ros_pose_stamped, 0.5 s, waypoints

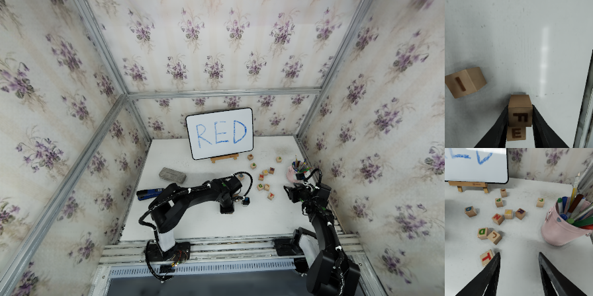R 263 -323 116, 83 24 -51, 27 -96 -1, 53. L 182 3 36, -4 -24 -97, -100 2 4, 29. Camera -141 53 910, 66 -2 -76, -4 -100 0
right_pose: {position: {x: 0.2635, y: -0.3229, z: 0.1163}, orientation: {x: -0.861, y: -0.115, z: -0.491, w: 0.071}}
right_gripper: {position: 0.0526}
left_pose: {position: {x: 0.1815, y: 0.0028, z: 0.0359}, orientation: {x: 0.697, y: -0.706, z: 0.069, w: 0.099}}
left_gripper: {position: 0.0289}

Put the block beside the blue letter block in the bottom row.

right_gripper: {position: 0.0523}
left_pose: {position: {x: 0.1889, y: 0.0027, z: 0.0326}, orientation: {x: 0.701, y: -0.702, z: 0.085, w: 0.090}}
left_gripper: {position: 0.0000}
